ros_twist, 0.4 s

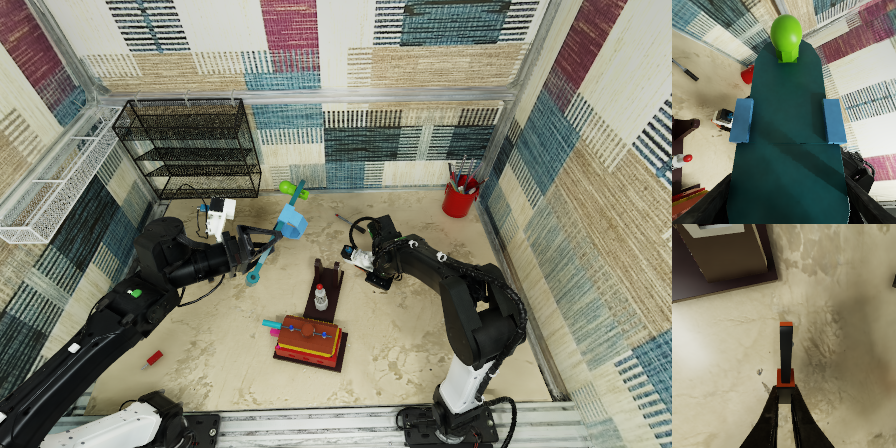R 358 -176 64, 31 14 -94, 87 -44 22, 11. L 262 57 359, 44 -88 -17, -31 -33 89, 78. Camera -122 -65 881, 63 0 -77, -3 -100 -2

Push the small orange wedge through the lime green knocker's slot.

right_twist: {linear: {x: 0.057, y: 0.068, z: 0.041}, angular: {x: 0.37, y: -0.25, z: -0.04}}
right_gripper: {position: 0.000}
left_twist: {linear: {x: 0.000, y: 0.002, z: 0.003}, angular: {x: 0.00, y: -0.01, z: 0.01}}
left_gripper: {position: 0.036}
